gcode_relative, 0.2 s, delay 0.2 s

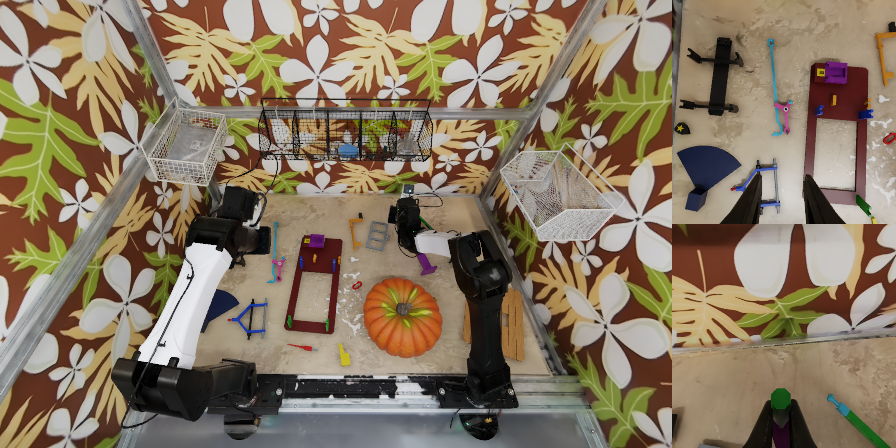R 588 -178 113, 93 -12 -36, -13 -99 -1, 11. L 309 273 270, 52 0 -86, 0 -100 0, 30. Camera -118 66 881, 63 0 -78, 0 -100 0

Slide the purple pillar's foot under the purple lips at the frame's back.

T1 G91 G1 X-0.2 Y0.3 Z-1.1 A0.0 B0.0 C-0.2 S0.0
T2 G91 G1 X0.0 Y0.0 Z0.0 A0.0 B0.0 C0.0 S30.3
